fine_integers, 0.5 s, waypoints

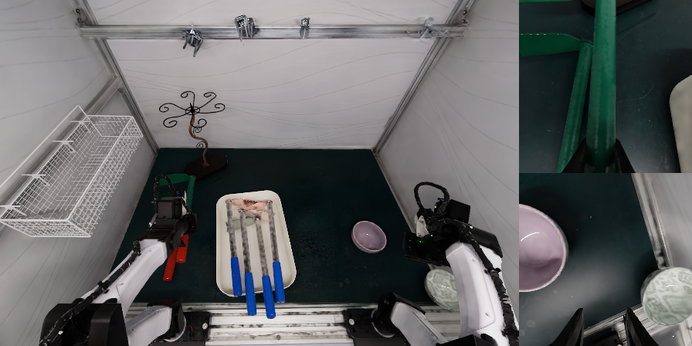R 164 -414 144, 20 -21 -96, -37 -92 13, 38. L 312 317 100, 65 8 -75, 8 -100 -4, 23. Camera -58 61 794, 64 -1 -77, -2 -100 0
16352,-41430,14379,28952,-5378,3529,3760,31153,31709,10000,-28816,-1019,-10792,2256

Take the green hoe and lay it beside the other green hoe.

10139,-47943,10619,27867,-5859,3055,3816,31903,30907,6707,-29343,86,-11405,756
